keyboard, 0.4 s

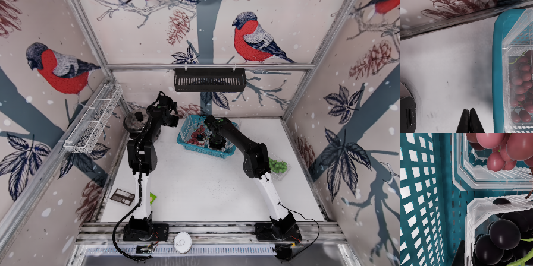R 91 821 566, -2 99 13, 25 -12 96, 5. L -162 734 686, 17 87 47, 96 -4 -27, 0. Camera 880, 0 77 64, 100 0 0

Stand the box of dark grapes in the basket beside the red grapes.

R> x5
